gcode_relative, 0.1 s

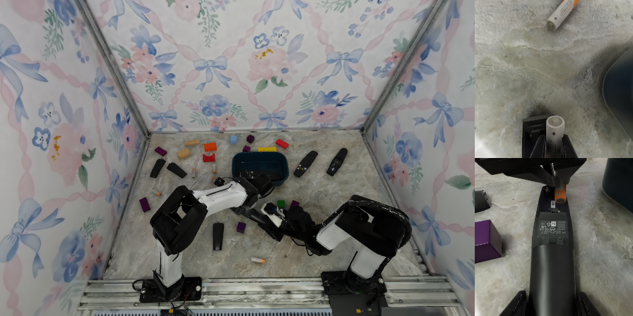R 226 -30 17, 50 71 -50, 82 -58 0, 39. L 310 79 49, 47 23 -85, 73 -64 23, 13. Camera -118 68 882, 61 0 -80, -3 -100 -2

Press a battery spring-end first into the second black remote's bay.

T1 G91 G1 X0.0 Y0.0 Z0.0 A0.0 B0.0 C0.0 S0.0
T2 G91 G1 X-0.5 Y0.1 Z-0.4 A0.0 B0.0 C0.0 S0.0
